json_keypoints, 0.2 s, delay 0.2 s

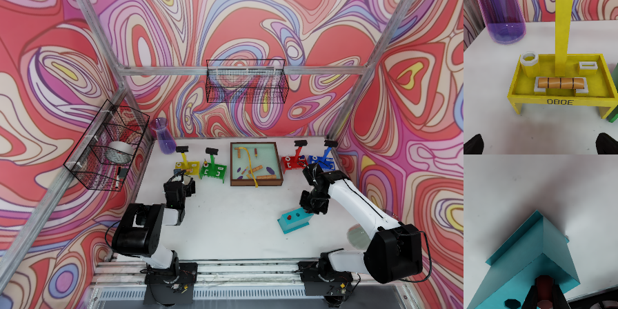R 210 -261 107, 0 0 -100, -44 -90 0, 13. L 382 315 73, 90 17 -40, 15 -99 -8, 92. Camera -122 58 885, 64 0 -77, -1 -100 -1
{"right": {"points": [209.5, -261.4, 227.0, 216.9, -246.3, 107.1, 202.3, -276.0, 107.0]}, "left": {"points": [274.4, 294.5, 121.5, 390.6, 259.7, 68.7, 374.1, 369.9, 77.9]}}

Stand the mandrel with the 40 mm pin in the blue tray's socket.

{"right": {"points": [208.9, -261.9, 312.6, 215.0, -249.1, 192.6, 202.8, -274.1, 192.5]}, "left": {"points": [274.4, 294.5, 121.6, 390.7, 259.7, 68.7, 374.2, 369.9, 78.0]}}
